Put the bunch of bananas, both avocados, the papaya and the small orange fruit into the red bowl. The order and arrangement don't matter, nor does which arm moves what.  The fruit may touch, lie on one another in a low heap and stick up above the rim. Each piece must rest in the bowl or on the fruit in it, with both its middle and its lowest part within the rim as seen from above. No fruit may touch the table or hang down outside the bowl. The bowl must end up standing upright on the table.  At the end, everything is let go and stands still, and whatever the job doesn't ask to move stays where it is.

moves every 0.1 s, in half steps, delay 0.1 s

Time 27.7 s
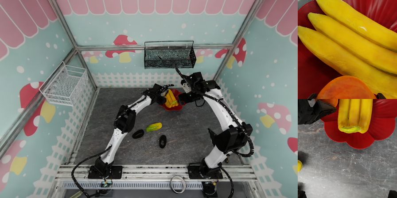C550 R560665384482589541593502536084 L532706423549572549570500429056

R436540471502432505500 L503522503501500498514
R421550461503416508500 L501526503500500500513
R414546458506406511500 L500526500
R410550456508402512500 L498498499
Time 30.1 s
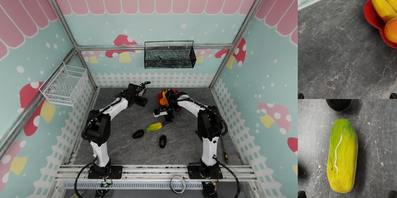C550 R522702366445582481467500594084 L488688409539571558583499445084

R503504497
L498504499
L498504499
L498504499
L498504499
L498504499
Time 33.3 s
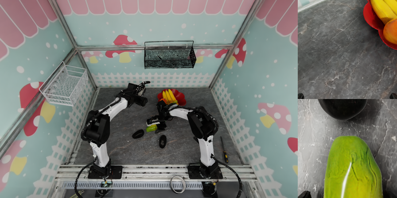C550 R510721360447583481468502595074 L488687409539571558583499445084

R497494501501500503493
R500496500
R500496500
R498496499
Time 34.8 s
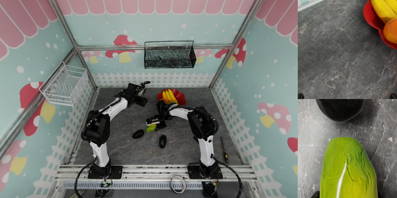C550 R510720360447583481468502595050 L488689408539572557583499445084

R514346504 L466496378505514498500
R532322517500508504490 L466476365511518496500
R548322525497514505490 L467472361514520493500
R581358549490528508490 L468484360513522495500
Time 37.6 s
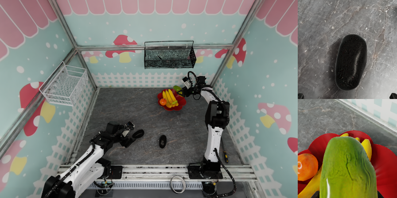C550 R563693430428553545564524573050 L470704343554571545565500424084

hold
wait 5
R498522499 L508512506500510500500
R496544500 L516522514500522500500
R491568500 L532542526500536500500
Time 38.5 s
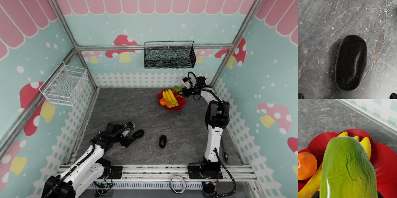C550 R564695430428554545564524573050 L471704343555571545564500423084

R489576506504500502490 L547552533502546501500
R488566512 L558544538508540497500
R489552515506500501490 L561526544516532494500
R490520517509500500490 L561506548522520490500
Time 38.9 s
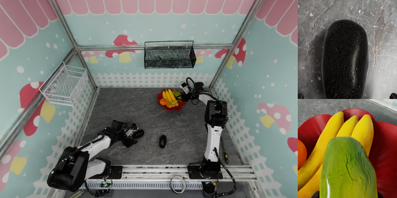C550 R564708429428554544564526572050 L474718345558576528550494414084

R490500513509500500490 L558502542519512491500
R489492510506498501514 L540494532515506491500
R489492506504498500514 L524488524510502493500
R489494504503498499513 L513488519506500496500
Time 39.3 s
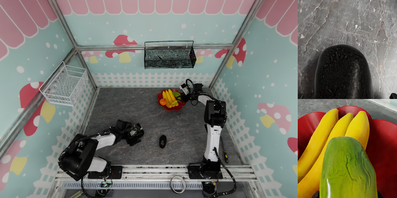C550 R564710430429553546564525572057 L481720349562573529544499410084

R489494504 L510492511
R490496502 L509494509
R492496503 L508496506
R497496503 L506496505500500500492
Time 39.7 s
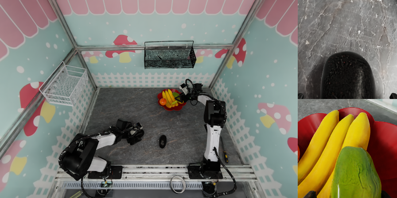C550 R562709430428553545564524573063 L482719350563571531544500410084

R502496505 L505498503500500500492
R505496504 L502500501500500500495
R505496504
R503496503
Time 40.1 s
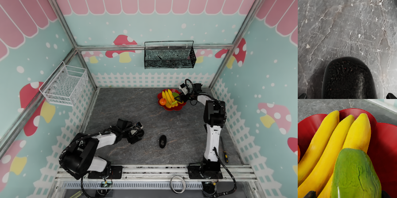C550 R562709430428553545563524573063 L482719351563571531544500410077

R503498503
R512474497 L500500500500500500494
R522448490 L500500500500500500494
R538404476 L500500500500500500460
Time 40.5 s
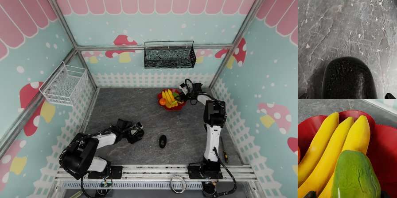C550 R562708430428553545563524573063 L482719351563571531544500410073

R548360463 L500500500500500500460
R543322436 L500500500500500500460
R527302413509498500500 L500500500500500500460
R500338377506496501521 L498474499500500500460
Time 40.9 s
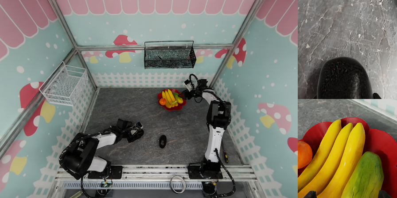C550 R568694427430554546566525571063 L482719351563571531544500410047

R484390349501494503521 L496446498500500500460
R480460358494494504511 L501400507500498500490
R484494387494494504500 L507370514500496500490
R491506434498496504500 L529386542500492500490
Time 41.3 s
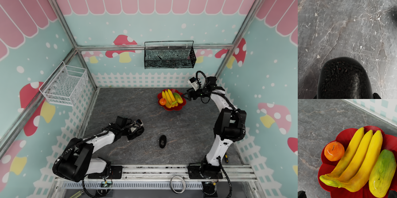C550 R568675408430554547566523572084 L484708354565568534544503410047

R495502463 L548418562498488504490
R497490483505496503500 L564460585497484505490
R497482488507496503500 L570480605500480504490
R498482486507496503500 L574478620506476501490
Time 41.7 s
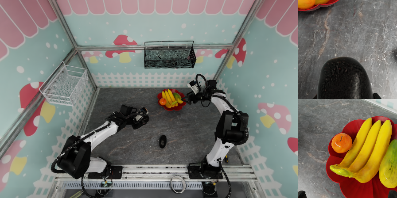C550 R567678403430555545566525571084 L494692366565566538546506412047

R498482486507496503500 L579464634514474498490
R497484488505496503500 L583448640520476494490
R497488492504496502500 L586442643523476493490
R498496495 L584444642522476495490
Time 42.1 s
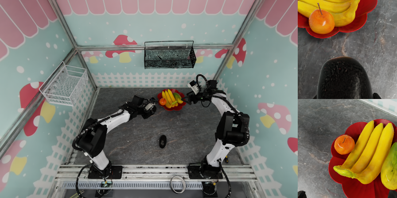C550 R566676402429553546564524573084 L508689386561565546554509416047

L583450640522476495490
R501504498 L583456635520476496490
R501504498 L581462634519476498490
R501504498 L575482627516474499490
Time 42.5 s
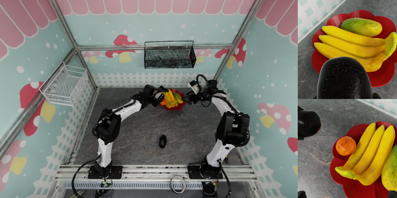C550 R566675401428552545563523574084 L525681409559556559562516423047

R501504498 L568500620516474499490
L545530585511476501490
L524550557507478503490
L503538528503484503490
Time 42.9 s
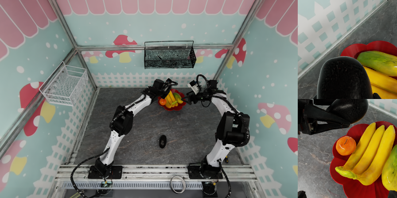C550 R566675401428552545563524574084 L537681427554549569569521431047

L498508519506488501490
L495480515508492497490
L496472514508494497490
L499472513508496497490
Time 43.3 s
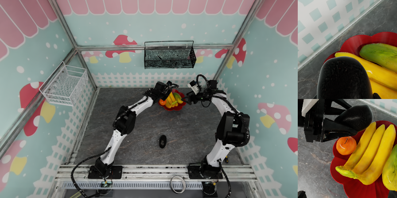C550 R566675401428553545563524573084 L537688428550551570571522433047

L499474511508496497490
L498482508505496498490
L497490505
L499494502
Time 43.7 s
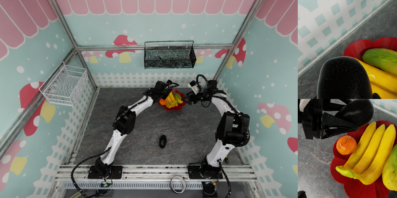C550 R566675401428553545563524573084 L537685430549549572572523435047

L499494502
hold
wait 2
R481502484499510497500 L517512501499506497490
R462504467498520495500 L536526503497512497490
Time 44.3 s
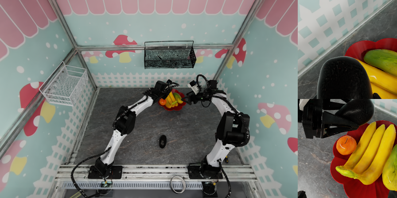C550 R566676401428553545564524573084 L537685430549548573573523435047

R431504439497540488500 L552550506495516496490
R404490431501554483500 L560580504492520498490
R400492425505566480500 L550598497488518501490
R413496431505578480500 L538596493490516502490
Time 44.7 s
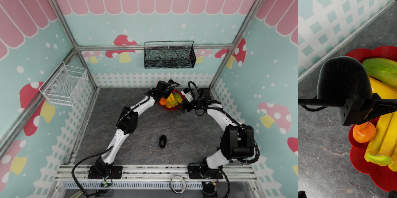C550 R552680384437561549573524564084 L543689433553546571571522433047

R434512434504586482500 L525578494492512503490
R448524432503592484500 L521556498497508501490
R463534423503592484500 L515530500501506498490
R472538417505594485500 L512516497501506498490
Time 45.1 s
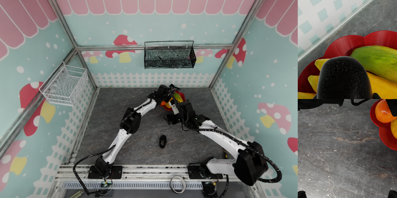C550 R533684365459569560589515544084 L546701433555550567568520430047

R488542411507590485500 L511510494500506500514
R498550409509588486500 L510512493500506500514
R505554412509582485500 L508514493497506501513
R502544415512576488500 L509516491497506501500
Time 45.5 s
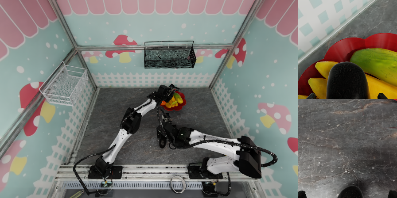C550 R525695344485574565599506516084 L546700434555548568568520430059

R497528421517570492500 L503492488497506501500
R496524423519564493500 L500466487
R503520437519554493500 L475426482497500503500
R507514452519544493500 L452386475
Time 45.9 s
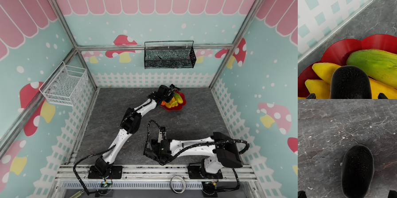C550 R520704328508576565599499489084 L547700433557548566567519428060

R516498481518532495500 L408370466499492502500
R513486500518520495500 L373358459505488498500
R513482510518510495500 L344382452508484497525
R508484512516504494500 L338406456511482494525
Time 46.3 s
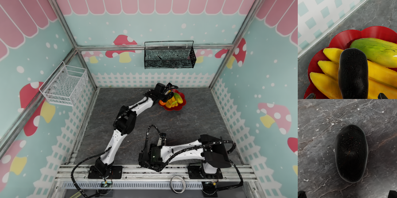C550 R521706322517575564597500474084 L536690425554554565568518429065

R503486512516500494500 L344438441511484496513
R503486512515500491500 L358458430511486496500
R501488512514498493500 L370470415511488496500
R499490511511498494500 L374472411513488495500
